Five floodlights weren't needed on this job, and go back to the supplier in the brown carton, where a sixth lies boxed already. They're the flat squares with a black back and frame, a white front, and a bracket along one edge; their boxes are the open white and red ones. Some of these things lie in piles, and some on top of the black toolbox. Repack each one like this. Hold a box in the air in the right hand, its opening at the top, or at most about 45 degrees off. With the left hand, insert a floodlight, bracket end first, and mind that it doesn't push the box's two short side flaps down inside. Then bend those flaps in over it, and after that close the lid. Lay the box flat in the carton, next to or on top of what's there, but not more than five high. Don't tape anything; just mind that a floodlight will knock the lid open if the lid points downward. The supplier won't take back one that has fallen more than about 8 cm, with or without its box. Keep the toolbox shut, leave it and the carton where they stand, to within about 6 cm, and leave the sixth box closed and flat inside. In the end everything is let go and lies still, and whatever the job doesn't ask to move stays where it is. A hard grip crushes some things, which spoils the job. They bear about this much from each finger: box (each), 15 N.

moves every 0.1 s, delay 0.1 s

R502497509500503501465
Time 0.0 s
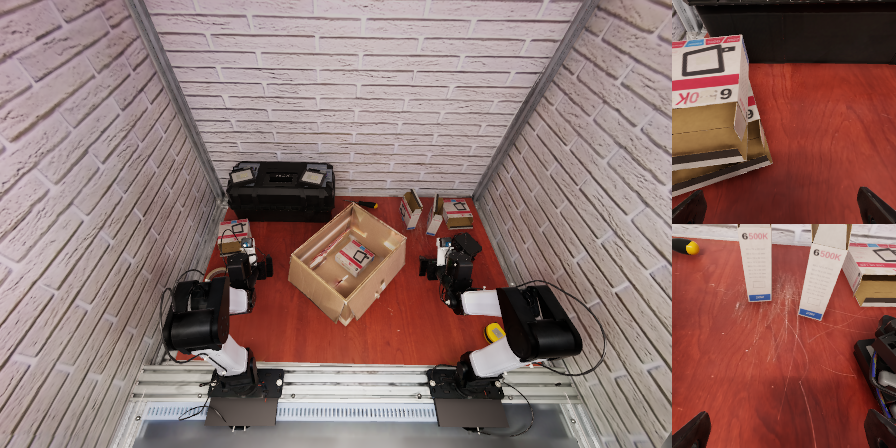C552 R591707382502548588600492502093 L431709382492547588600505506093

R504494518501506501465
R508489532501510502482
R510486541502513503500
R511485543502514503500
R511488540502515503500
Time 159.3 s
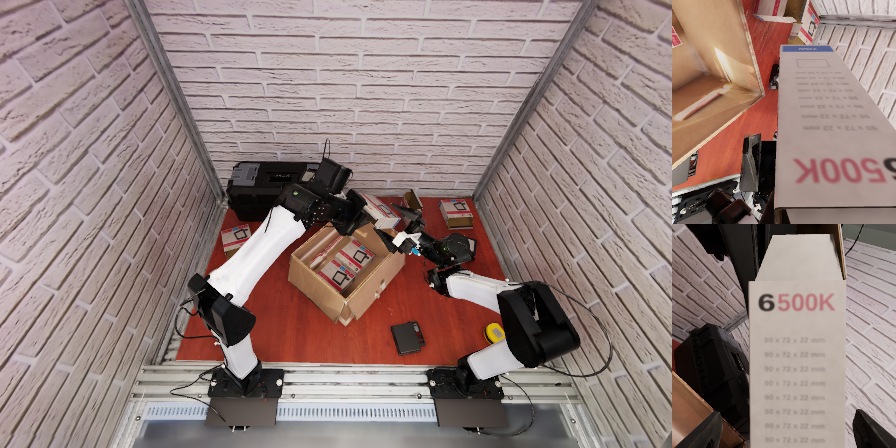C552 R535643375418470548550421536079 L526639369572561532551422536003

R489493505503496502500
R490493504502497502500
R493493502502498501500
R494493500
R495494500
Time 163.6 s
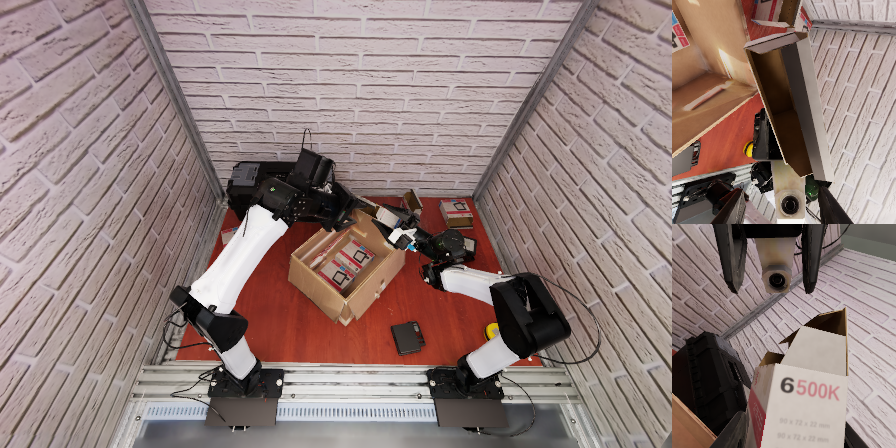C552 R531641377417468545550421536049 L515627365573559534548420536045

R500499500500499500486 L469483482498502502500
R500499500500499500493 L483492478501507504540
L498500474505511506540
L512509463512519509530
L521514454518525511509
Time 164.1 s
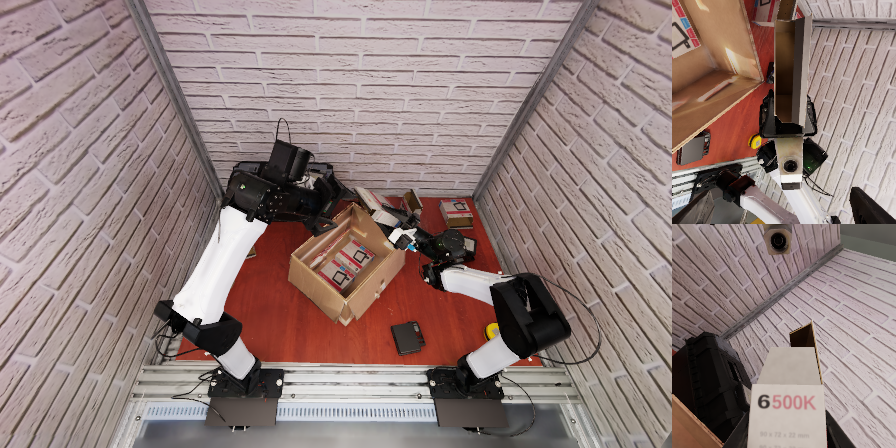C552 R531641377417468545550421536038 L509622357574560532553420528088

L521517451523528512505
L519514455528528511500
L517516456529530508500
L517518455527532506500
L520523453521535503500
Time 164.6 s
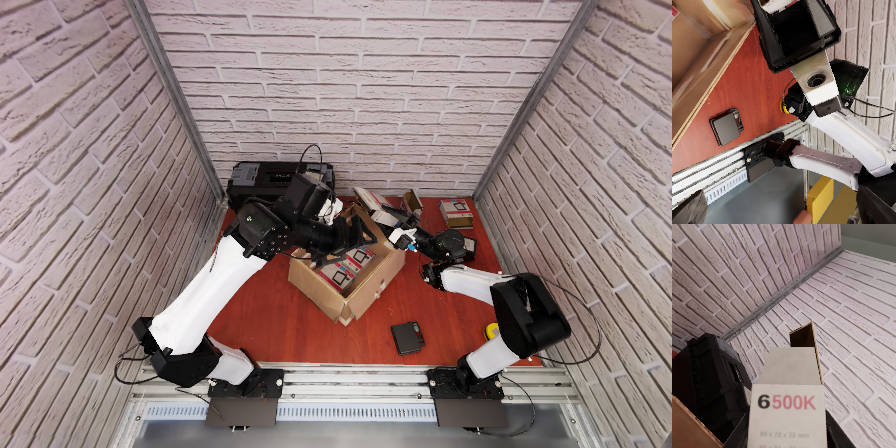C552 R531641377416468544550421536038 L516629332576563516565425484092

L523525451516537501500
L526528449506538498500
L527528447498539496500
L528535450496538495500
L531543453495539495500
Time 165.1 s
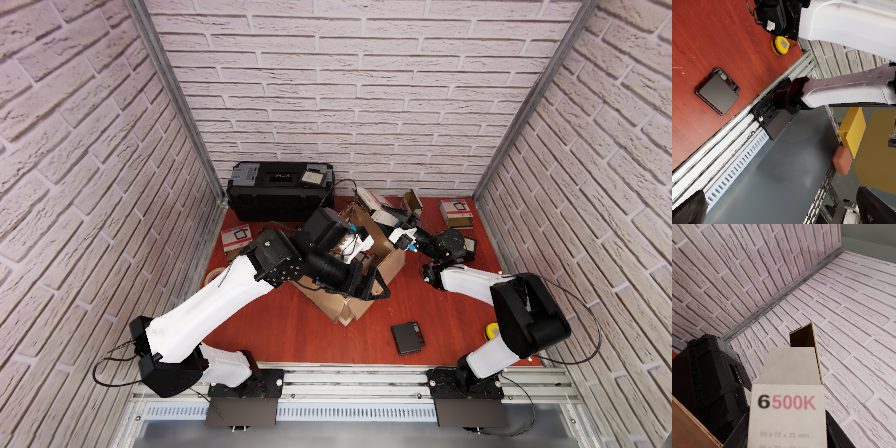C552 R531641377416468544550421536038 L524639312577562484549427453092

L537558470504533499500
L541565486513527500500
L543569502524520501500
L543570514531514501500
L541572522538511502500
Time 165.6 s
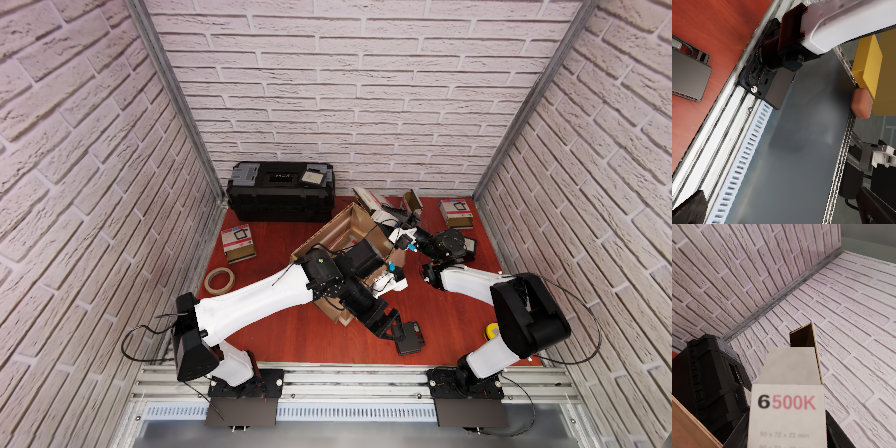C552 R531641377416468544550421536038 L537664303565568466532435431092

L539575527541509503500
L535575527544508504500
L532573528545508505500
L526568526546508505500
L523564526546508505500
